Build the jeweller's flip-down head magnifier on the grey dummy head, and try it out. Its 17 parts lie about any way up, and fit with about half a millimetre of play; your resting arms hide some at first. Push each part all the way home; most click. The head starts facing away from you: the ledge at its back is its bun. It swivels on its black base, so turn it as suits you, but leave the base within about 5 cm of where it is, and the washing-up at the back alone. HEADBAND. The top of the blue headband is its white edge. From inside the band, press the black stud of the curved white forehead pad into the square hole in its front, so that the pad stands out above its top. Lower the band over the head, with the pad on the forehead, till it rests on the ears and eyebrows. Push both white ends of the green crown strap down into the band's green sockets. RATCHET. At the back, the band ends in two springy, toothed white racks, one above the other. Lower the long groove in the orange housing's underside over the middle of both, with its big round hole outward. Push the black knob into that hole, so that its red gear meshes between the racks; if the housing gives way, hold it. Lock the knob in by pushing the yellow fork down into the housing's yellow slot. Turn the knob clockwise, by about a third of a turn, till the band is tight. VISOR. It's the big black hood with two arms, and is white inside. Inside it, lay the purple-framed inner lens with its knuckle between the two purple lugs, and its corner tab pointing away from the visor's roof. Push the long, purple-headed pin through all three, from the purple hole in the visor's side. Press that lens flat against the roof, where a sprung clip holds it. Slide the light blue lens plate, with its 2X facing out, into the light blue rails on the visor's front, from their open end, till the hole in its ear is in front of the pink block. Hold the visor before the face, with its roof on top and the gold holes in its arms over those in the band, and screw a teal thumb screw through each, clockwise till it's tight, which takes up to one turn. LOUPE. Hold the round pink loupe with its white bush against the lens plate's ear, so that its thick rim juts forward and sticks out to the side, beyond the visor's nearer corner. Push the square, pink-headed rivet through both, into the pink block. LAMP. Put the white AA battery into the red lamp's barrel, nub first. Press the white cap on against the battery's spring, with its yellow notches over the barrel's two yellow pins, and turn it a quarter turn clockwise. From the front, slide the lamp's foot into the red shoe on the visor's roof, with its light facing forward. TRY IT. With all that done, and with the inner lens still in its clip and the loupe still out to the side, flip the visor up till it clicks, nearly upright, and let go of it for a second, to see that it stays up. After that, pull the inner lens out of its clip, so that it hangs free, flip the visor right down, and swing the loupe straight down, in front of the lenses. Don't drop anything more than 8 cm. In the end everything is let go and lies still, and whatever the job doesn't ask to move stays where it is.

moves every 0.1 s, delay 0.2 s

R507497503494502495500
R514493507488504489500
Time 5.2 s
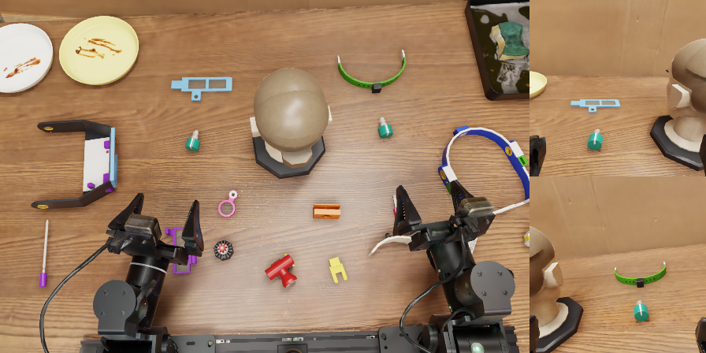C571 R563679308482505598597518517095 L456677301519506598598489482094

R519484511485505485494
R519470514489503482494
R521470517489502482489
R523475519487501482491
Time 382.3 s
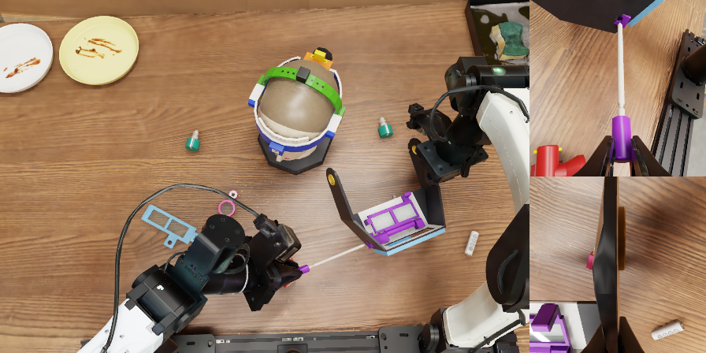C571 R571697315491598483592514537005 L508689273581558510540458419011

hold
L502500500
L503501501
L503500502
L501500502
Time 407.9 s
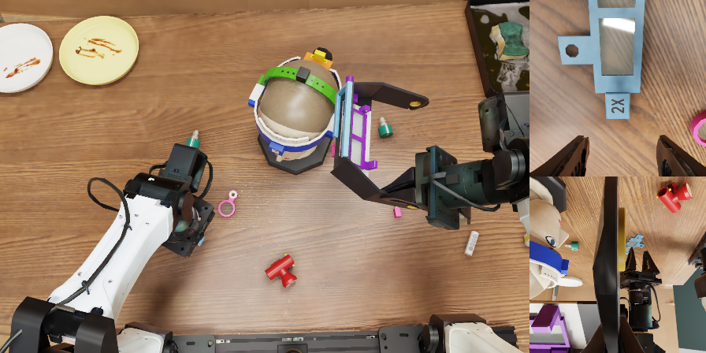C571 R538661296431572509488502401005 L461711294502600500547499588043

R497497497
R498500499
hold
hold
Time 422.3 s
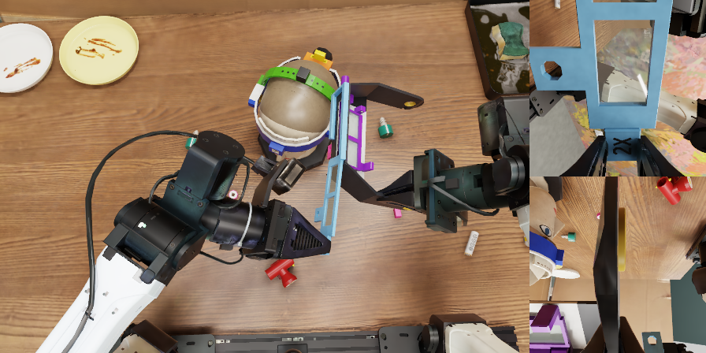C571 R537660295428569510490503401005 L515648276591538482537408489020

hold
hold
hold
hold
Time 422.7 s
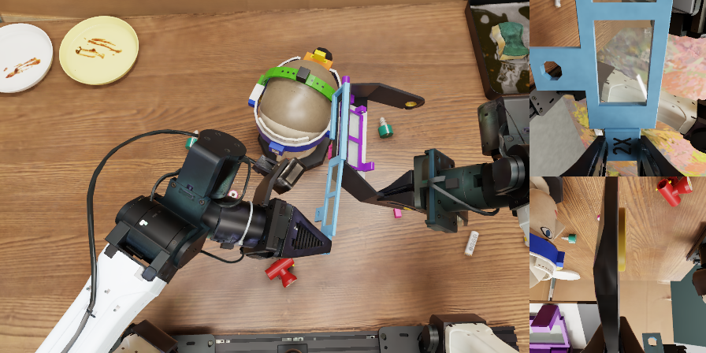C571 R537661295429570510490503401005 L515648276590538481537408489020

L502500503501500500500
L503500505502500499500
L504501507
L504501509
L503500510502499498500
L502499510
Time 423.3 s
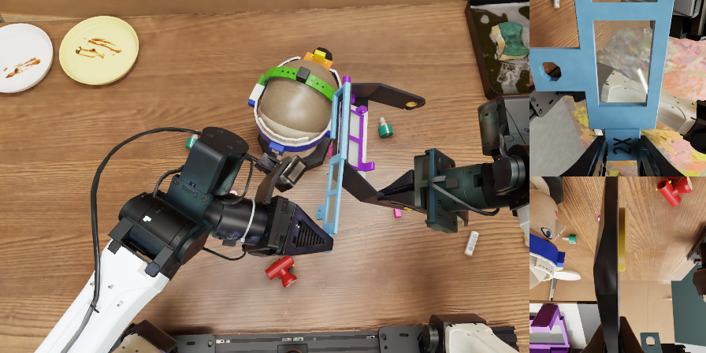C571 R537661295429570510489503401005 L516649277590538481536408489020

L501499510502499498500
L501499511501499497500
L501499512502499497500
L500499509501498498500
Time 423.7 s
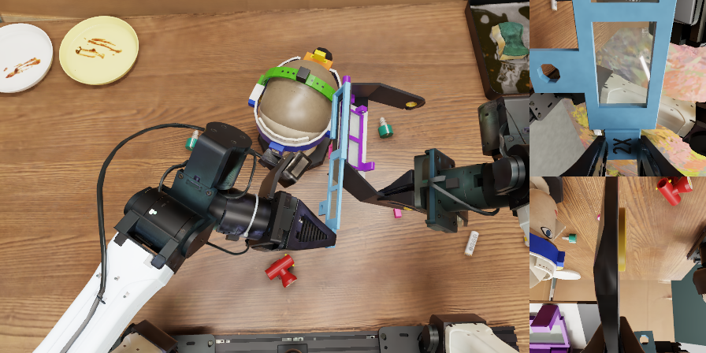C571 R537660295429569510489503401005 L517649279591536480535407488020

L500499507502498499500
L500499506502498499500
L500500506502498499500
L500500506
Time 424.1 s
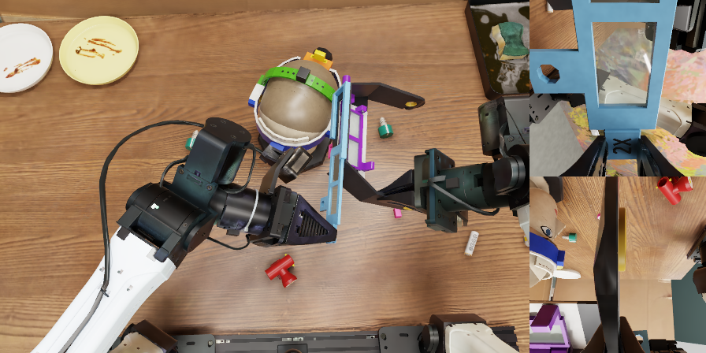C571 R537660295428569510489503401005 L518648280592535479533406489020

L500500506
R500502498 L500501505
R500502498 L499502504
R500502498 L499502504
R500502498 L497501504502501502508
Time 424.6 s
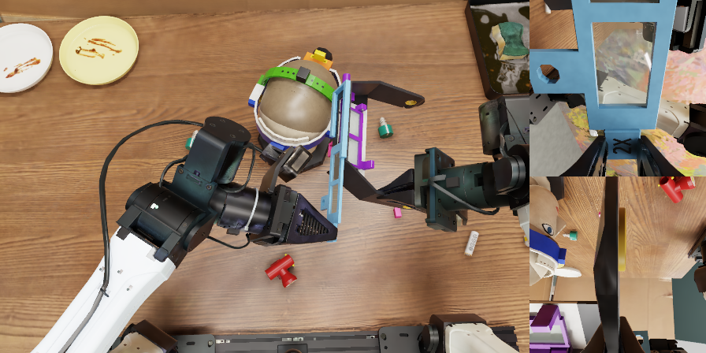C571 R537660296428568510489504401005 L518648280592534479532406489020

R500502498 L495501504502505503500
R501502498 L496500507502504501500
R502502500 L499499507503503498500
R502502500 L499498506501502496500
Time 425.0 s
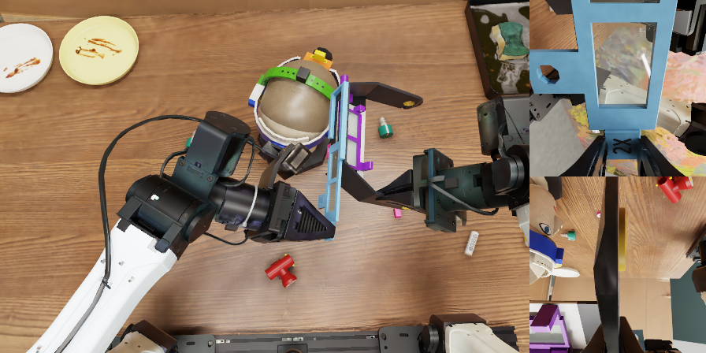C571 R536660295428569509490503401005 L517648282591536478534407489020

R502502500 L500497506500501496500
R502502500 L500497507499501495500
R502502500 L500497505499501496500
R502502500 L500497504498501497500
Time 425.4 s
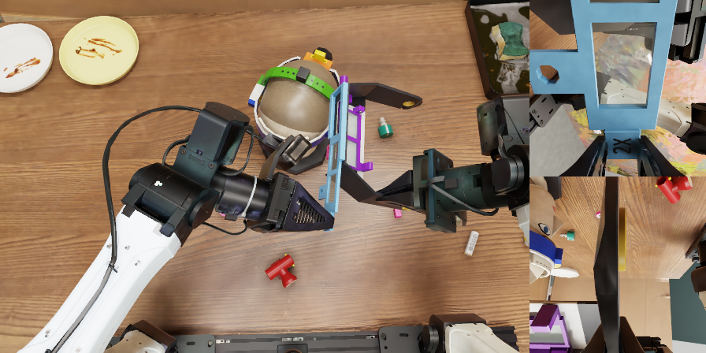C571 R536660295428569509491504401005 L517649285591533477531406486020

R502502500 L500497504497500499500
L500497504
L501495506497499500500
L501494507497498501500
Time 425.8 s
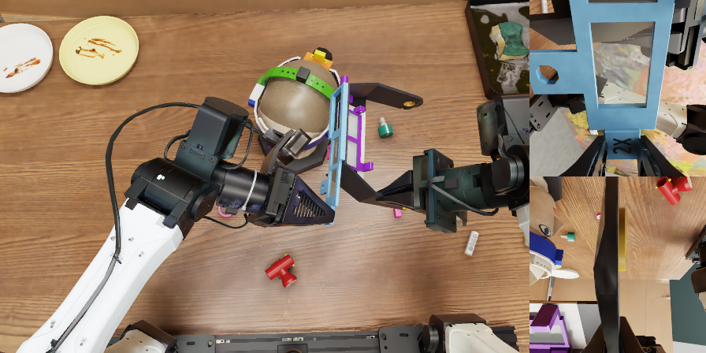C571 R537660295428569509490503401005 L517649287592531477528405487020

L501494506497498501500
L500495504498498501500
L499496502
L499496501
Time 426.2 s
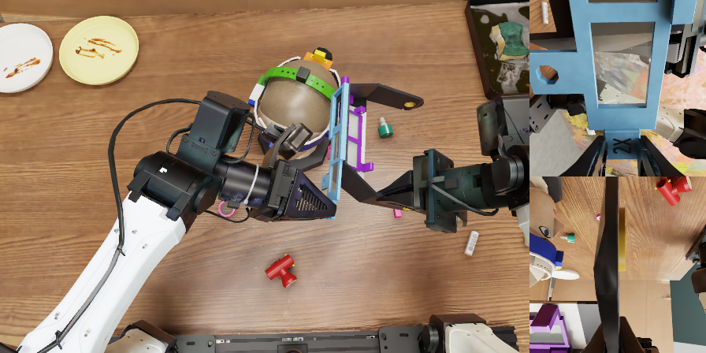C571 R537661295429569509490503401005 L518648288592531477529405489020

L499496501
L499496501
L499496501
L499497501
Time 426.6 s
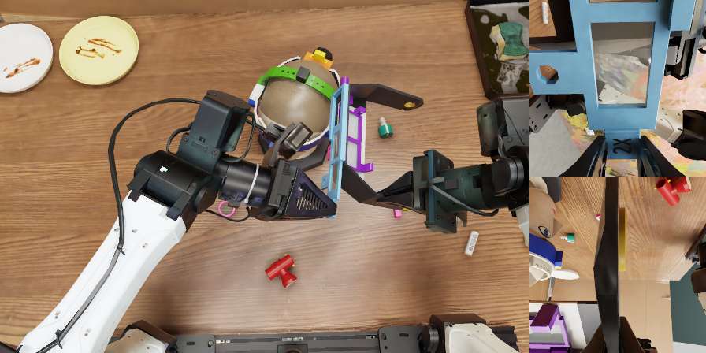C571 R537661295428569509490503401005 L518648289592531477529405490020

L499499501
hold
hold
L499499504
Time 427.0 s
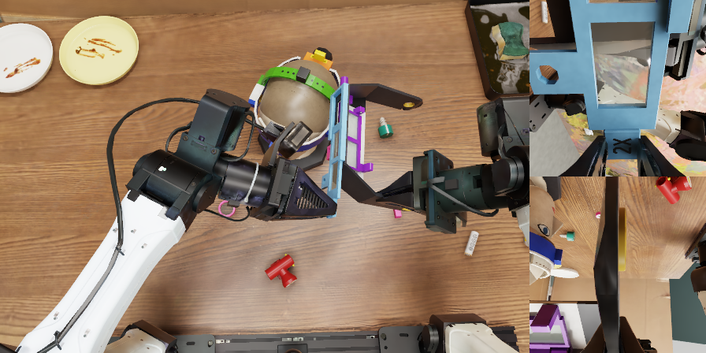C571 R536660295428569509490503401005 L518647289592531477529405491020

L500499507
L500500510
L501501511
L501501512
L500501511
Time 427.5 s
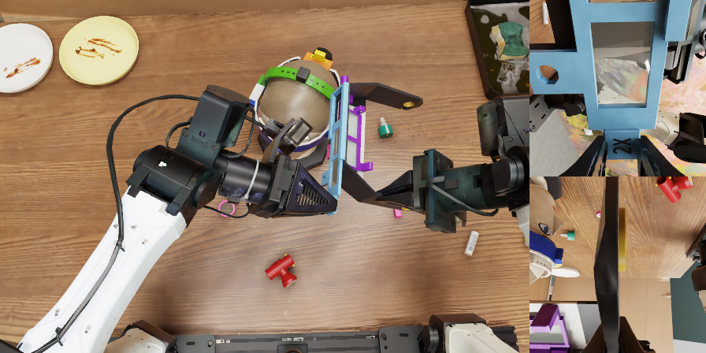C571 R536660295428568510490503401005 L518647290592531477530405491020

L500501512
L500501514
L500502515
L500502515
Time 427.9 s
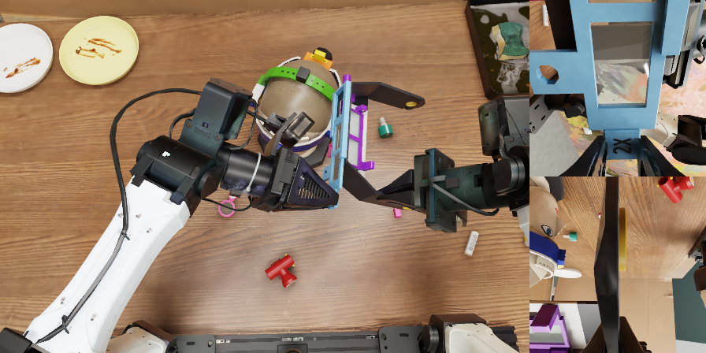C571 R537660296428569510489503401005 L518647292592531476530405492020

L499502514
L499501515
L499501516503499499500
L499501517503498498500
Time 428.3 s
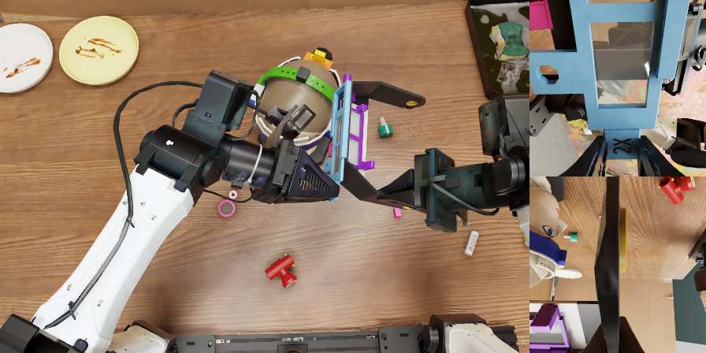C571 R537660296428569511489504401005 L519646295592531476530405492020

L500500500500500500500
L500500500
hold
hold
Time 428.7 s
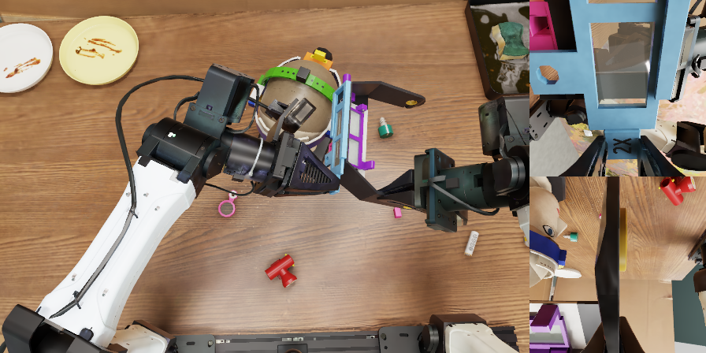C571 R537660296428569510490504401005 L519647297592531476530405492020

hold
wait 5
L501501503
L502501506
L502501508
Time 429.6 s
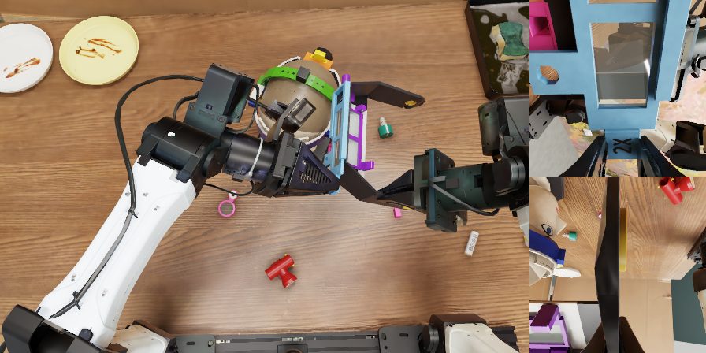C571 R537660296428569510490504401005 L519646297592531476530405492020

L501500508
L499499508
L499499509
L498499511502500498500
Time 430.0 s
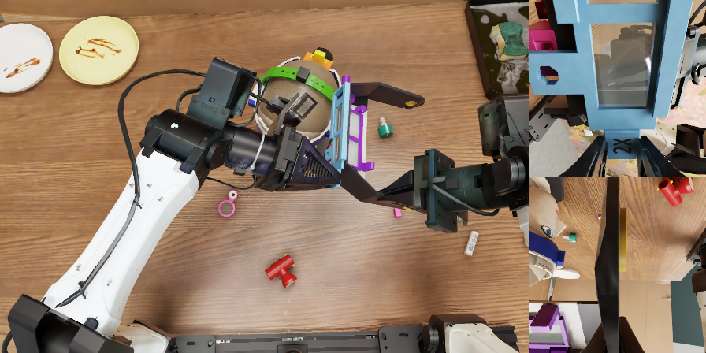C571 R537661295429569510490504401005 L520647299592532476531405492020

L498499510
L498500509
L498499507
L497499506
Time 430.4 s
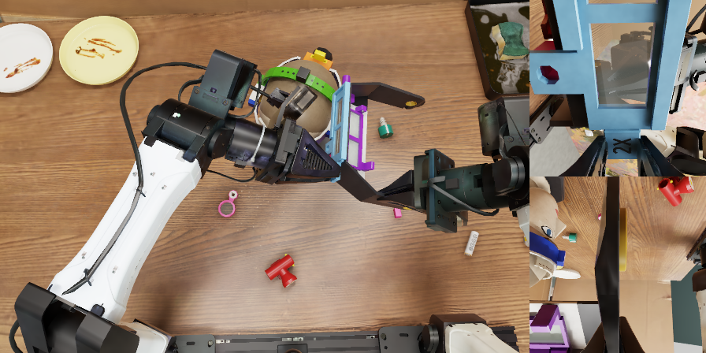C571 R537661296429569510490504401005 L520647301592532476530405492020

L497499505
L497499505
L497499505
L497499505
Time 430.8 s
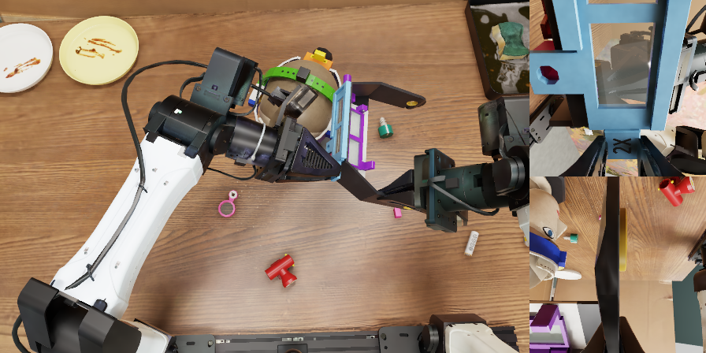C571 R537661296429569511489504401005 L520647302592531475530405492020

L497499505
L497499505
L497499502
L497500499
L497500499501499499522
L496500499501499499522
R498498501 L497501495499500500512
R497497502 L500501491
R498497502 L501501490
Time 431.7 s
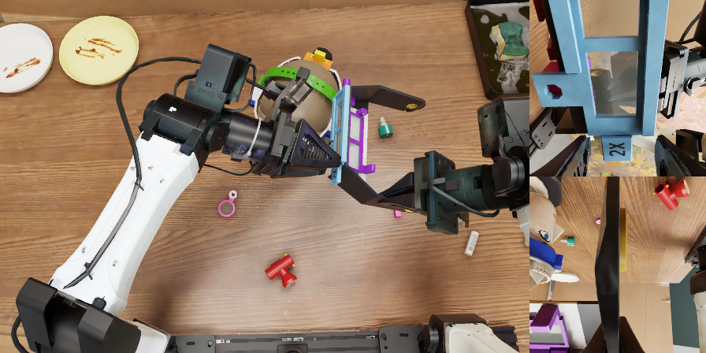C571 R537661295430570509490503401005 L519646304593531478529405490041

R498497502 L501501490
R498497502 L501501490
R498497502 L500502491
R498498501 L500503494497500500500
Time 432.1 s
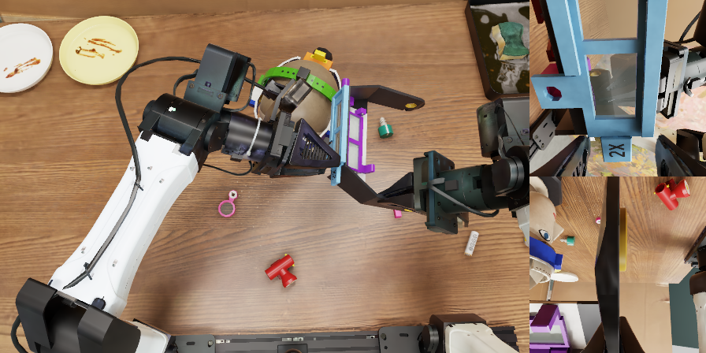C571 R537661295430570509491504401005 L518646304593531478529405489041

R499498501 L501504496497500500500
L502503497
L502501498
L502500498
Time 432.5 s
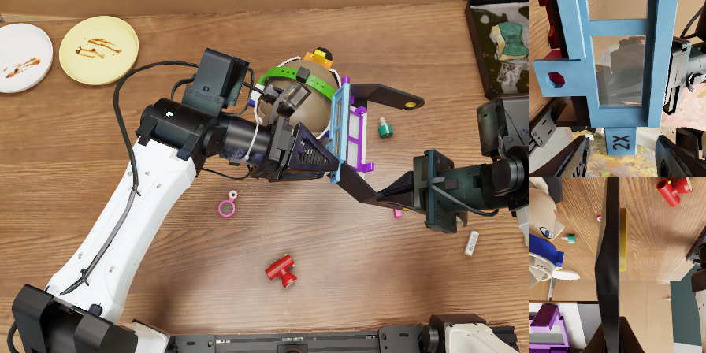C571 R537661295429569510490503401005 L518646303593531478529405491041

hold
hold
hold
hold
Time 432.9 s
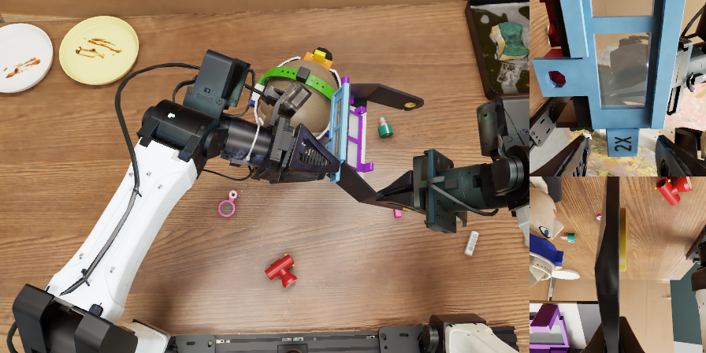C571 R537661295428569509490503401005 L518647302593530478529405492041

hold
R506513495496502498496 L486498504501501500500
R512526490491503495496 L473495508502501500500
R514535486487503493496 L468490517508501498500
R523537488493502490496 L477493524518502494500
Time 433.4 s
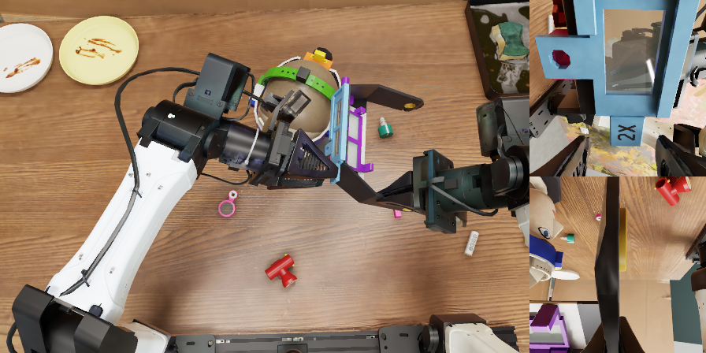C571 R537662295429569508490501401005 L516647300592531475531405498041

R530537492499499488496 L486501521523504493500
R536538493504497487496 L491504517523505493500
R526527494505495489496 L493503515517504495500
R528525496509492488496 L493506515517503496500
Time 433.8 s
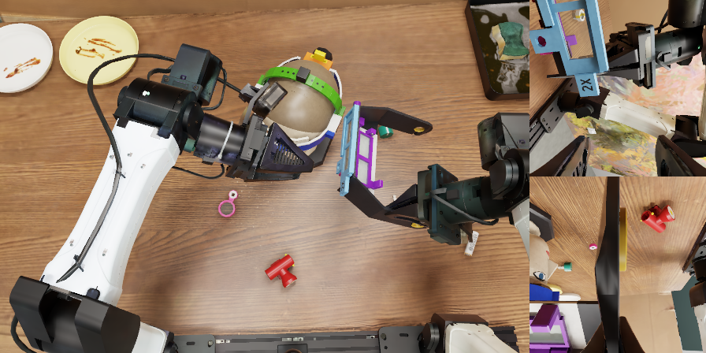C571 R543672292433574505485493401005 L509645302592531476529405487041

R533524498512491486496 L492507517519504495500
R534524498512491486496 L491508516518503495500
R535525495512489484496 L490510517519503495495
R537526493512487484496 L490511516519504495495
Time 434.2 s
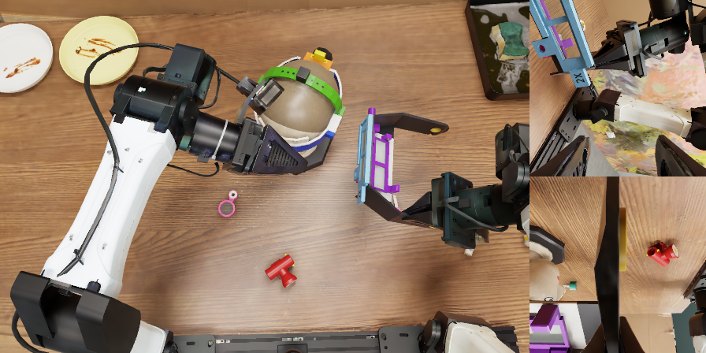C571 R551679292439579508488500401005 L508646303592531477524407472041

R536525491510488484496 L490513515517504496500
R534526488510484483496 L489516515519504496500
R533527485509480482496 L488516516523505495500
R529525484508476482496 L486518515525505494493
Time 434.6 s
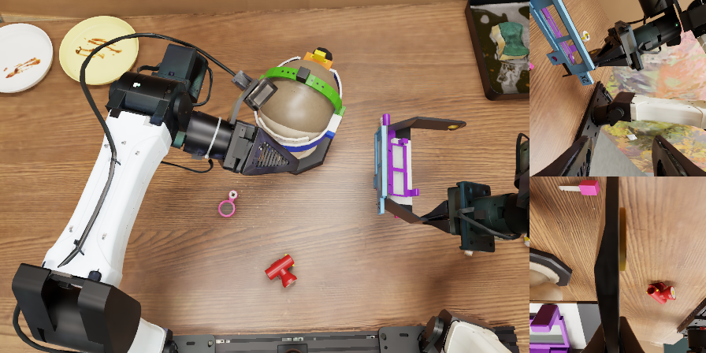C571 R563687292449585513497514401005 L505648306593531479518414453037

R526522485508474482496 L486521515525506494493
R523517488508473482496 L486521514525506495494
R522513490507474483496 L486520514526506494500
R523507495507475482496 L485519513526506494500
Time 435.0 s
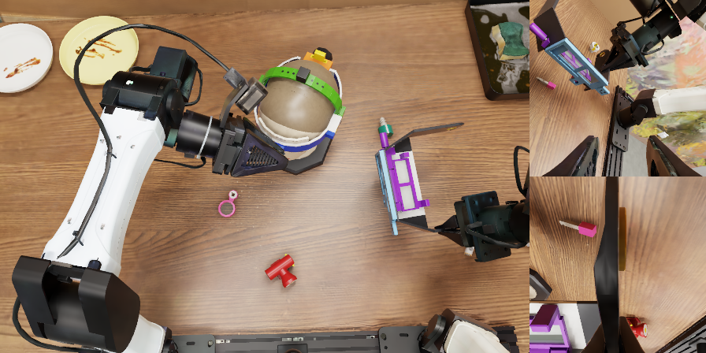C571 R571693290459590512519522404005 L502651308593531482511428432030

R524503498508476482496 L485520513526506495500
R526496504509477482496 L485520513527506495494
R527489509511478481496 L485519512526506495494
R529479518513479480496 L485519511526506495500
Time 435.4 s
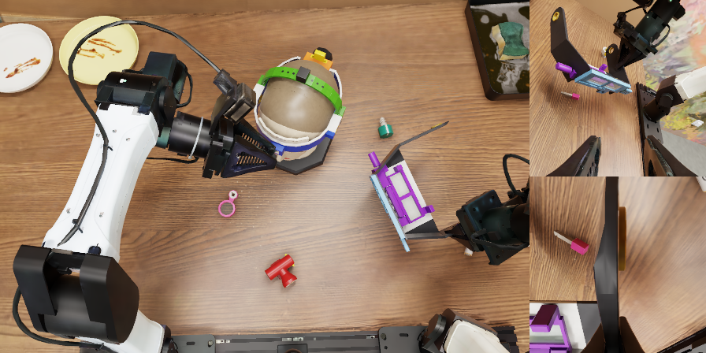C571 R576695290469594512544525414005 L498655311594531484503449414027

R531474522515481479496 L485520511526506495500
R530469524516482480496 L485519510526506495500
R528466523515483481496 L486519510526505495500
R523463524516483482496 L500520508523504495500
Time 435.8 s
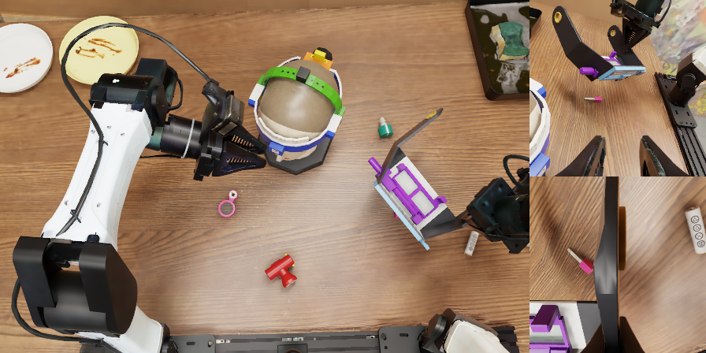C571 R583690296480596521565528429005 L494659312594531487495474404023

R520462525516482483496 L514522506518503496500
R514465522516481485496 L512514501508502497500
R510467520516480486496 L508501494
R503473517515479489496 L501496498
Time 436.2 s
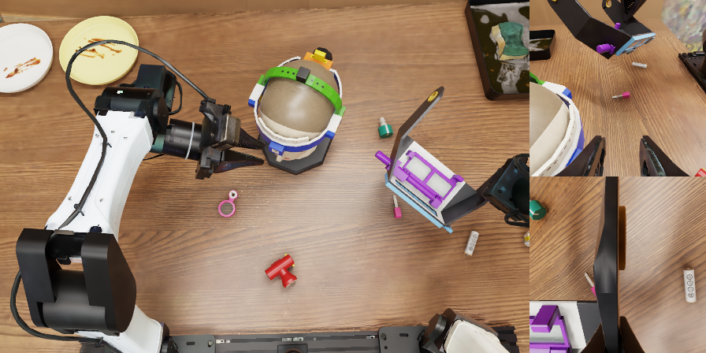C571 R588682304488594533578529445005 L494666316595531492491501400023

R498475516514477492496 L500498499
R494479514514476493496
R491482513514475494496
R488487511513475496496
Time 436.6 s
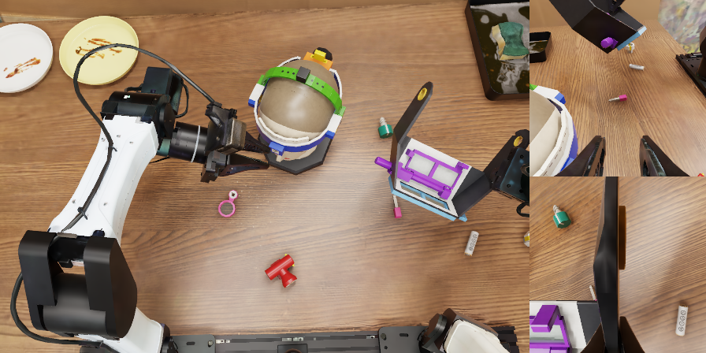C571 R589674310488589545591528470005 L496667314595530490490501401023

R486490509513475496496
R485493509514475497496
R484497507513475497496
R483501504512475498496
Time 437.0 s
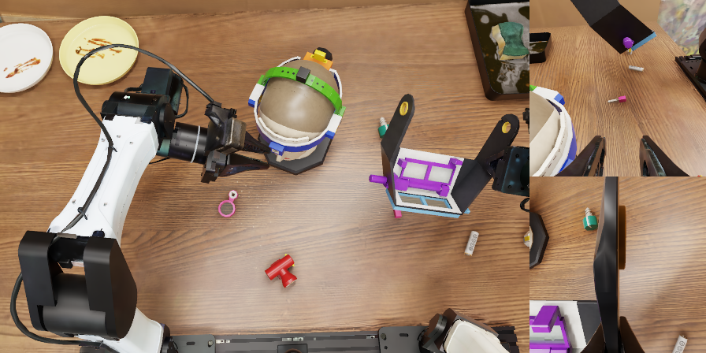C571 R586671314479583552596526497005 L496667314595529490490500401023

R482504502512475498496
R481504503513476498496
R480504502513476499496
R479503502513476499496
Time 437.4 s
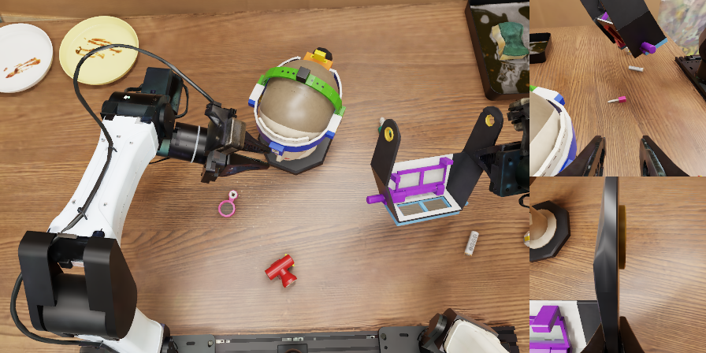C571 R581670317469577556595522522005 L496666314595529490490500401023

R478502502514476499496
R478503502515477499496
R477504500515477499496
R475503499515477500496
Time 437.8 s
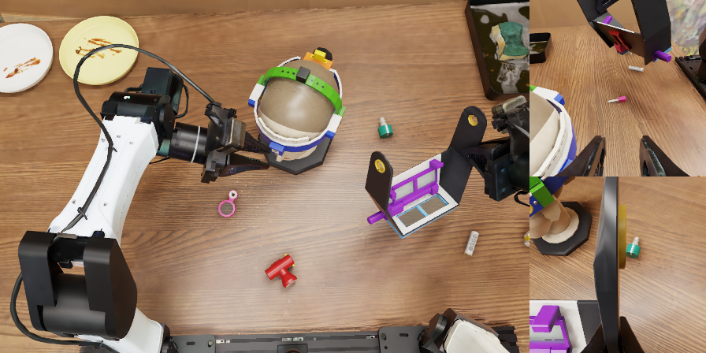C571 R576670319456568559586513549005 L496667314595529490490500401023

R475501498515477500496
R468496491508483505496
R462492483500489510496
R460489478494494513496
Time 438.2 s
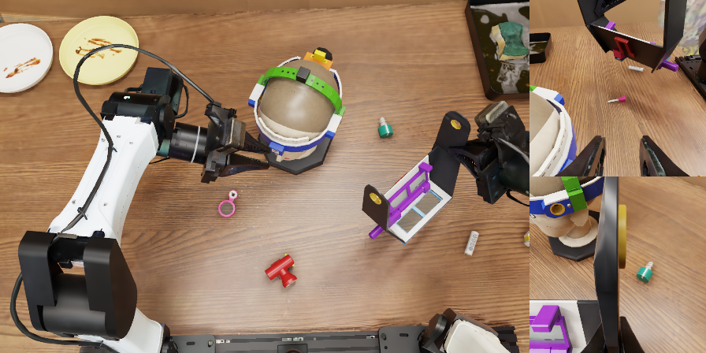C571 R570669320445560558573502568005 L496667314595529490490500401023

R458487480494496515496
R455488484495496517496
R456491487494496518496
R455494493495495519496
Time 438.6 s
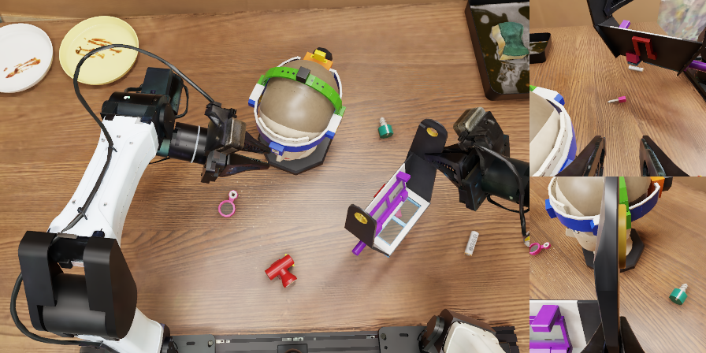C571 R558666316434554552565508575005 L496667314595529490490500401023

R455496499497494519496
R462499498495495517496
R462502498494494517496
R461502501497492517496
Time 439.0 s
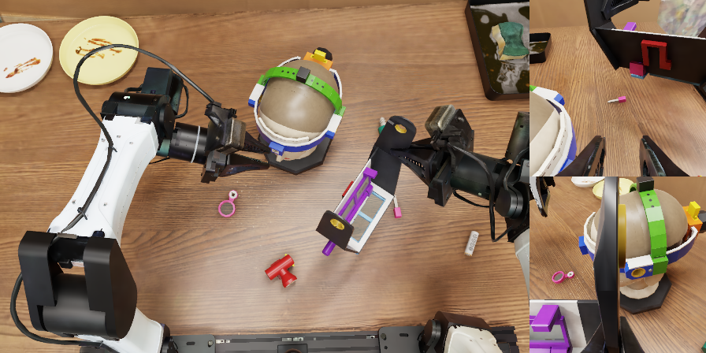C571 R544663317423541548556511582005 L496667314595529490490500401023

R470504498495494514496
R470510497492492514496
R466511500496490514496
R461515498498487514496
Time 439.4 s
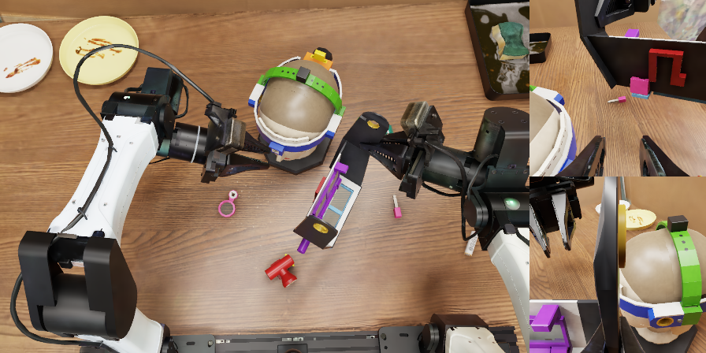C571 R533661319414528543547510587005 L496667314595529490490500401023

R461521494495486513496
R465525490494487512496
R470525489494489510496
R478524489491492507496
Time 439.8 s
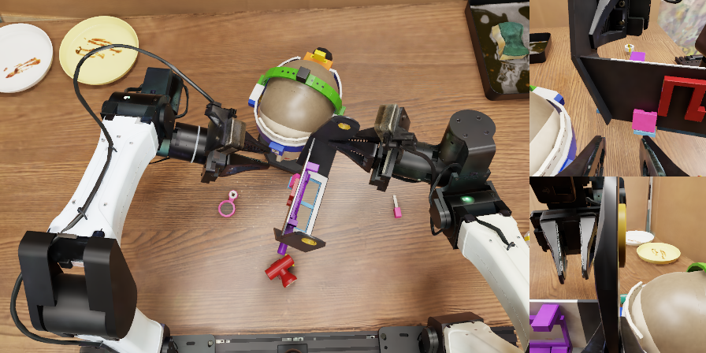C571 R519662320405508530530501595005 L496667314595529490490500401023

R484522491491494505496
R489519493493496504496
R491518494493497503496
R493517495493498502496
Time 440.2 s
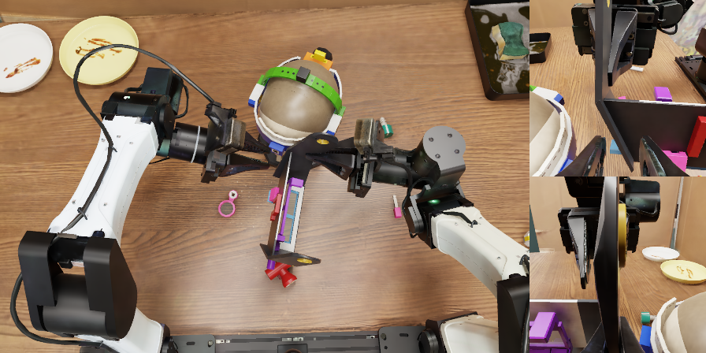C571 R511666317402499517517499598005 L496667314595529490490500401023

R493515496494499502496
R494514497494500502496
R494514497494500502496
R494513498494500501496
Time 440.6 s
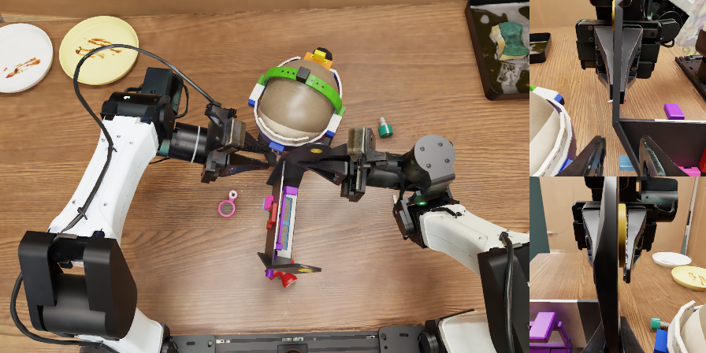C571 R509669315401496512512498599005 L496667314595529490490500401023

R496512499493501501496
R498509500494502501496
R499507502493503500496
R499507502493503500496
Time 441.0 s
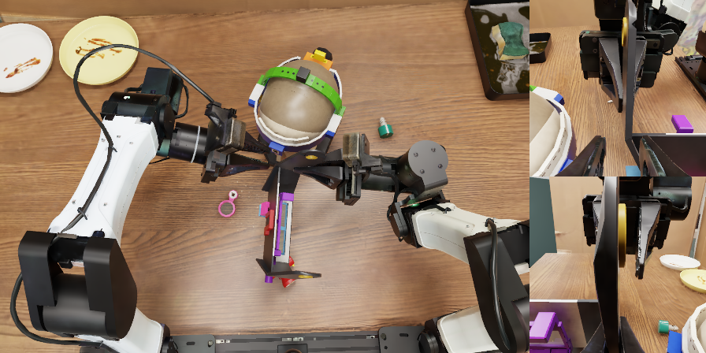C571 R507671313400494508508497600005 L496667314595529490490500401023

R500506502494503500496
R500505502494504500496
R500504503495504500496
R500502504497504500496
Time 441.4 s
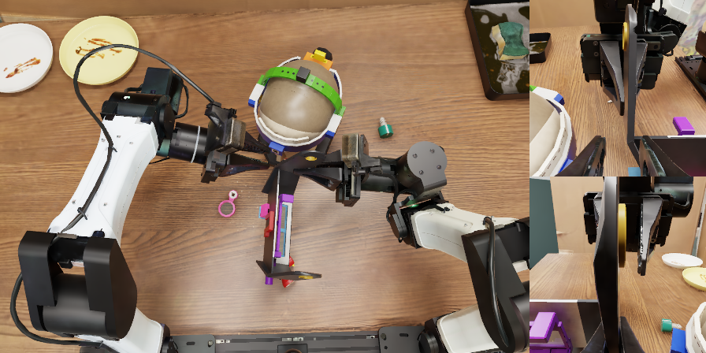C571 R507672313400495508508499600005 L496667314595529490490500401023

R500500504498503500496
R501500503
R500499501
hold
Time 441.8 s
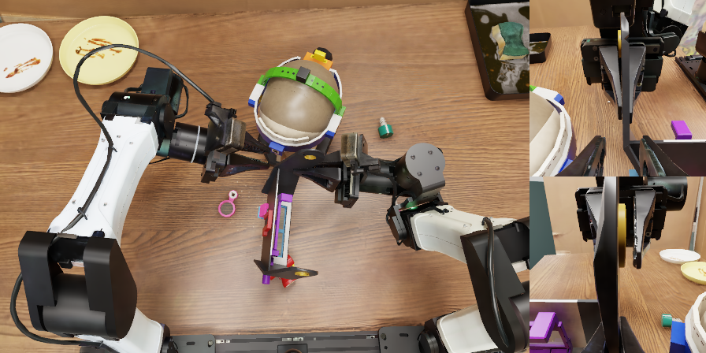C571 R507673313401495510510502599005 L496667314595529490490500401023

hold
R500498499
R500498499
R500498499
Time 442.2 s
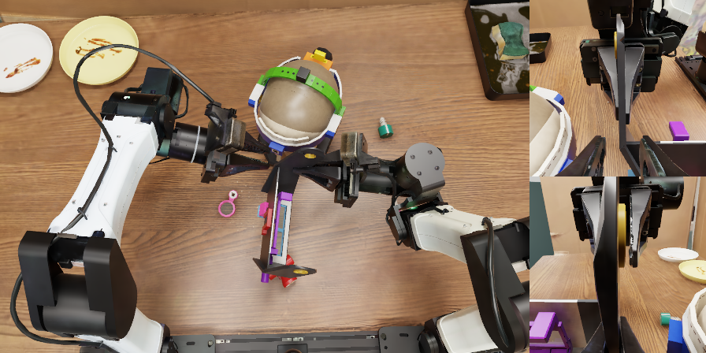C571 R507673314401495512511503599005 L496667314595529490490500401023

R500498499
R500498499
R500498499
R500498499
R500498499
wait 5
